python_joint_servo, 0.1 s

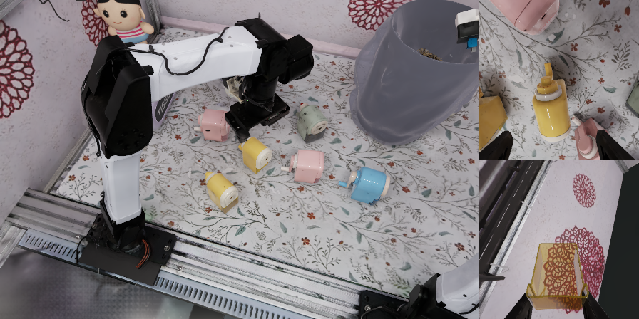R joints -11 106 85 45 -48 -109, 522 -272 427, 73 62 27, -57 33 75, 47. L joints -39 109 95 -76 -5 -90, 287 92 131, 7 7 -100, 78 -63 1, 75. Camera -134 -5 695, 50 16 -85, 28 -96 -2
right.servo_j([-0.186, 1.845, 1.488, 0.777, -0.841, -1.898])
right.gripper.move(0.047)
left.servo_j([-0.678, 1.907, 1.663, -1.333, -0.084, -1.577])
left.gripper.move(0.075)

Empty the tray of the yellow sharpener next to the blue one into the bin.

right.servo_j([-0.179, 1.870, 1.514, 0.800, -0.819, -1.944])
right.gripper.move(0.033)
left.servo_j([-0.737, 1.709, 1.451, -1.235, -0.168, -1.115])
left.gripper.move(0.076)
